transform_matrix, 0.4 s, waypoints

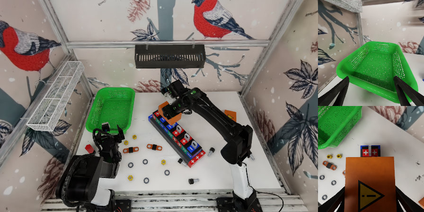R 419 3 204, 39 29 -87, 59 -81 0, 72. L 354 340 135, 94 32 -11, 32 -95 -2, 90. Camera -111 72 887, 64 -1 -77, -2 -100 0
right matrix: 0.707 0.590 0.390 0.419 0.514 -0.808 0.290 0.003 0.486 -0.005 -0.874 0.204; gripper: 0.072
left matrix: 0.115 0.323 0.940 0.354 0.018 -0.946 0.323 0.340 0.993 -0.020 -0.115 0.135; gripper: 0.090

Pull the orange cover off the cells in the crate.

right matrix: 0.746 0.517 0.420 0.428 0.451 -0.856 0.254 -0.037 0.491 0.000 -0.871 0.227; gripper: 0.031
